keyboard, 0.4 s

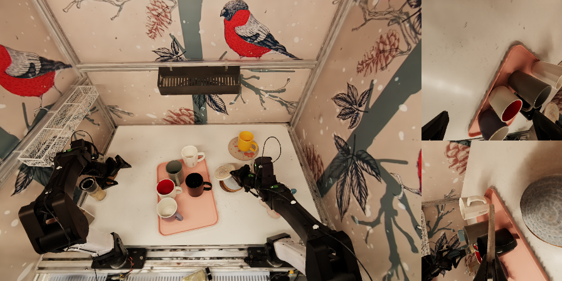R 87 730 424, -62 53 58, 39 85 -36, 6. L -396 722 417, 42 86 29, 64 -51 57, 92. Camera 877, -1 76 65, 100 1 0

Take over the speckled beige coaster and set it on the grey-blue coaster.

R> d13 f10 w1 k1 e3 x3
